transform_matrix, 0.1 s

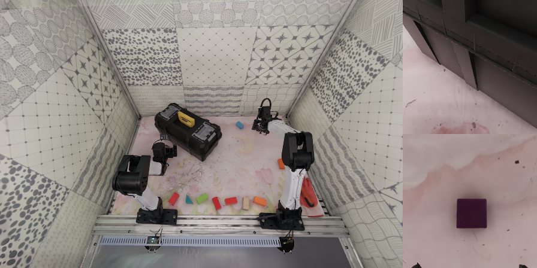R 543 -289 84, 57 -17 -80, -31 -95 -2, 61. L 385 316 72, 88 8 -47, 6 -100 -5, 93. Camera -151 56 895, 61 4 -79, 4 -100 -2
right matrix: 0.762 -0.306 0.571 0.543 -0.254 -0.952 -0.171 -0.289 0.596 -0.015 -0.803 0.084; gripper: 0.061
left matrix: 0.471 0.062 0.880 0.385 -0.012 -0.997 0.076 0.316 0.882 -0.047 -0.469 0.072; gripper: 0.093

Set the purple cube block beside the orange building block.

right matrix: 0.755 -0.331 0.565 0.547 -0.264 -0.944 -0.200 -0.288 0.600 0.002 -0.800 0.079
